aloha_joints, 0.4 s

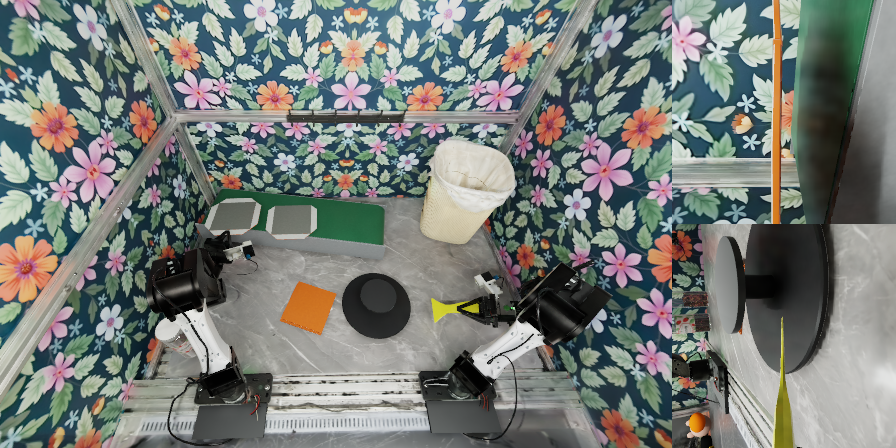R joints -53 106 54 -90 -46 -69, 176 -341 109, 24 87 -42, 1 -44 -90, 7. L joints 20 113 33 76 24 89, 447 396 130, 100 -7 -7, -7 -2 -100, 2. Camera -146 42 898, 64 -2 -77, -2 -100 1
[0.353, 1.969, 0.579, 1.330, 0.424, 1.561, 0.02, -0.926, 1.857, 0.936, -1.572, -0.802, -1.201, 0.08]

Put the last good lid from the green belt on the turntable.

[0.155, 1.783, 0.609, 1.170, 0.172, 1.492, 0.00, -0.927, 1.856, 0.936, -1.646, -0.800, -1.204, 0.00]
